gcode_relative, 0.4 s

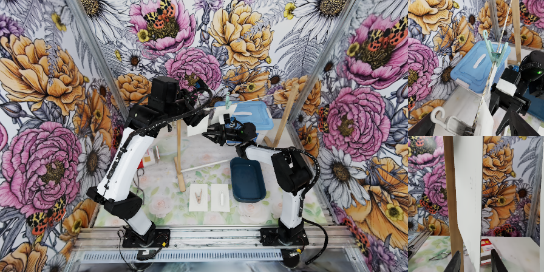R 365 44 304, -1 98 20, 100 0 3, 30. L 344 61 469, 66 -64 -40, -75 -58 -32, 76. Camera -156 55 882, 65 -1 -76, -1 -100 0

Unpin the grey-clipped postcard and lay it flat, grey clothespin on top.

T1 G91 G1 X0.0 Y0.0 Z0.0 A0.0 B-0.1 C-0.2 S0.0
T2 G91 G1 X0.8 Y-0.8 Z-1.1 A0.0 B0.0 C0.0 S75.9
